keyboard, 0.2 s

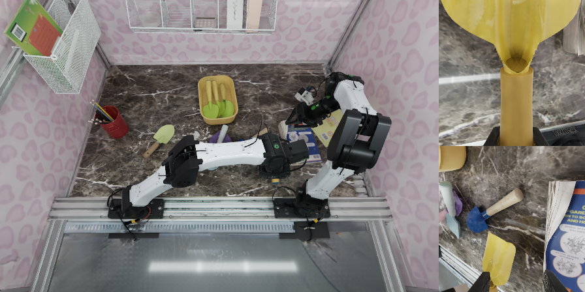R 277 746 480, -55 83 4, 83 55 6, 46. L 200 807 298, 23 97 8, 97 -23 -2, 24. Camera 877, -1 89 46, 100 1 0

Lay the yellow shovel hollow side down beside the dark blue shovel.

L> x24
